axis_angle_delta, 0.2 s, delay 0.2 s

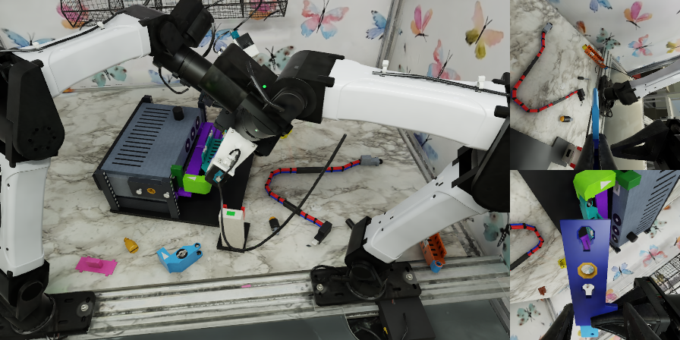R 209 -89 254, 69 20 -69, 32 78 54, 50. L 267 -109 257, -34 -79 -52, -68 -18 71, 5. Camera -307 -70 685, 69 -6 -72, -10 -100 -1

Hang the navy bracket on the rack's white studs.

right position: -3.7 1.2 -1.0; rotation: 0.85 0.20 -0.49 11.7; gripper: 5.0
left position: -2.7 1.5 -2.6; rotation: 0.63 -0.72 -0.30 10.8; gripper: 0.0
